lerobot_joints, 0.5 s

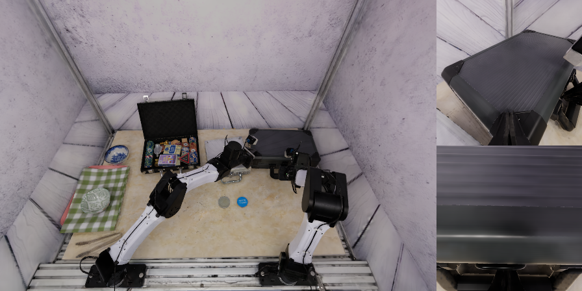R joints -14 108 52 4 -10 -9, 433 -390 33, 65 -1 -76, -3 -100 -1, 0. L joints -47 156 128 11 5 1, 494 -237 113, 59 -76 -28, -79 -61 -1, 0. Camera -133 -58 884, 65 0 -76, -1 -100 0
{"right_j1.pos": -13.7, "right_j2.pos": 107.6, "right_j3.pos": 51.8, "right_j4.pos": 4.3, "right_j5.pos": -10.0, "right_j6.pos": -9.2, "right_grip.pos": 0, "left_j1.pos": -46.8, "left_j2.pos": 155.8, "left_j3.pos": 128.2, "left_j4.pos": 10.6, "left_j5.pos": 5.3, "left_j6.pos": 0.8, "left_grip.pos": 0}

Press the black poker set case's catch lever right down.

{"right_j1.pos": -13.1, "right_j2.pos": 107.8, "right_j3.pos": 52.3, "right_j4.pos": 5.5, "right_j5.pos": -8.9, "right_j6.pos": -8.3, "right_grip.pos": 0, "left_j1.pos": -46.8, "left_j2.pos": 156.1, "left_j3.pos": 127.1, "left_j4.pos": 6.7, "left_j5.pos": 5.2, "left_j6.pos": 1.0, "left_grip.pos": 0}
